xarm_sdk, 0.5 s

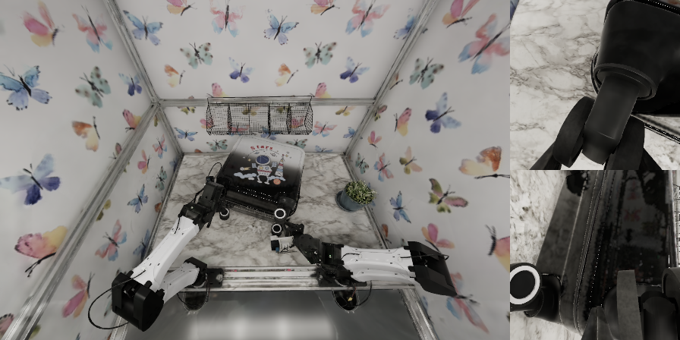R 186 -64 149, 82 48 -33, 36 3 93, 0. L 277 243 191, 65 7 -75, 9 -100 -2, 59. Camera -116 65 897, 63 0 -78, -1 -100 0
right.set_servo_cartesian([185.7, -64.1, 148.9, 109.5, -8.7, 117.2])
right.set_gripper_position(0)
left.set_servo_cartesian([276.6, 243.1, 191.3, -178.7, -41.2, 4.6])
left.set_gripper_position(538)

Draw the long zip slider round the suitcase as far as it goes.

right.set_servo_cartesian([192.4, -115.5, 120.7, 115.2, -8.5, 132.7])
left.set_servo_cartesian([276.7, 239.4, 192.0, -179.8, -41.5, 3.9])
left.set_gripper_position(214)
